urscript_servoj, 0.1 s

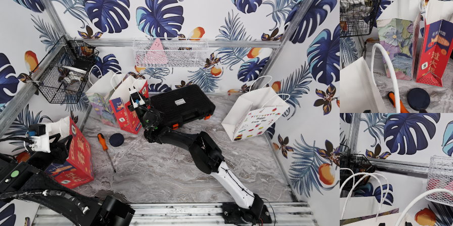R joints 53 148 120 56 22 -21, 470 207 304, 80 43 42, 40 -90 15, 18. L joints 68 52 57 -55 66 49, 213 422 304, 94 -9 -31, -11 -99 -3, 44. Camera -73 44 808, 63 -2 -78, -1 -100 2
servoj([0.9263, 2.5807, 2.0864, 0.9756, 0.3835, -0.3689]) # right
rq_move(206) # right
servoj([1.1871, 0.9054, 0.9943, -0.9613, 1.1600, 0.8621]) # left
rq_move(135) # left

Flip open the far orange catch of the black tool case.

servoj([0.9515, 2.4291, 1.8115, 1.0652, 0.4369, -0.3827]) # right
rq_move(207) # right
servoj([1.3485, 0.8819, 1.0772, -1.2896, 1.1321, 1.0044]) # left
rq_move(133) # left
